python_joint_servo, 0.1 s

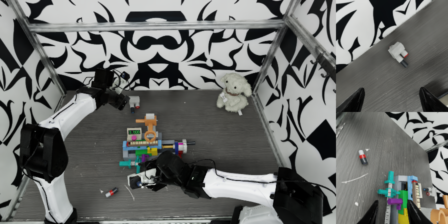R joints 62 76 39 4 -1 -49, 177 45 156, 37 76 -54, 77 8 63, 41. L joints -14 111 96 -28 -3 24, 524 172 196, 69 -13 -71, -49 -81 -32, 76. Camera -130 -47 861, 64 -1 -77, -1 -100 0
right.servo_j([1.087, 1.320, 0.673, 0.073, -0.025, -0.858])
right.gripper.move(0.041)
left.servo_j([-0.247, 1.941, 1.675, -0.496, -0.052, 0.412])
left.gripper.move(0.076)

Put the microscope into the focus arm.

right.servo_j([1.183, 1.281, 0.580, 0.329, 0.143, -0.747])
left.servo_j([-0.289, 2.083, 1.771, -0.485, -0.194, 0.231])
left.gripper.move(0.077)
